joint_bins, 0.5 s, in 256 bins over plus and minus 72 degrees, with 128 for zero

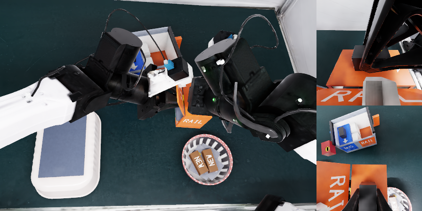R joints 42 69 71 -58 17 41, 256 -139 246, 58 14 -80, -1 -98 -18, 22. L joints -45 98 70 -7 39 24, 258 -102 207, 0 -90 -45, -100 0 0, 12. Camera 1 2 714, 43 -10 -90, -5 -99 9

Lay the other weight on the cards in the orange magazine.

128 128 128 128 128 128 0 128 128 128 129 127 127 68
